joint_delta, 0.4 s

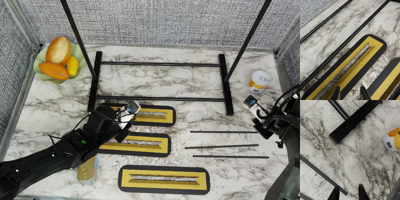R joints -28 87 54 -27 -23 -70, 343 -419 97, 57 11 -81, 63 -70 35, 25. L joints -39 86 43 9 -2 15, 330 43 124, 66 -50 -56, -70 -67 -23, 24. Camera -42 -30 893, 50 0 -87, 1 -100 0

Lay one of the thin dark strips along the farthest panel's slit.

R484546569386514380499 L447589616424506505499
